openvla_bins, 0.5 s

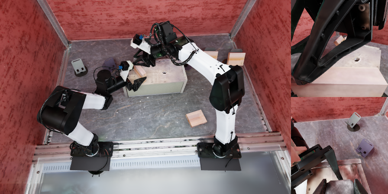R -44 -176 777, -85 20 48, 6 -88 47, 35. L -32 -121 810, 83 -48 30, 56 73 -38, 86. Camera 845, -1 -46 -89

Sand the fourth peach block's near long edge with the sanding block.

128 128 128 128 128 128 0 128 128 128 128 128 128 120
